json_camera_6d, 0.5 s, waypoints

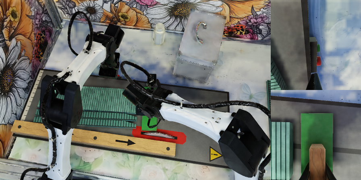R 56 61 881, 4 4 100, 100 5 -4, 20. L -94 -72 948, 4 31 95, 15 -94 30, 0. Camera 896, -2 -45 -89
{"right": {"position": [0.056, 0.061, 0.881], "rotation": [0.049, -0.998, 0.036, 0.998, 0.047, -0.040], "gripper": 0.020}, "left": {"position": [-0.094, -0.072, 0.948], "rotation": [-0.987, -0.132, 0.088, 0.152, -0.943, 0.296], "gripper": 0.000}}

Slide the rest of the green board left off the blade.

{"right": {"position": [0.057, 0.059, 0.881], "rotation": [0.051, -0.998, 0.028, 0.998, 0.049, -0.046], "gripper": 0.000}, "left": {"position": [-0.094, -0.072, 0.948], "rotation": [-0.987, -0.132, 0.089, 0.152, -0.943, 0.297], "gripper": 0.000}}
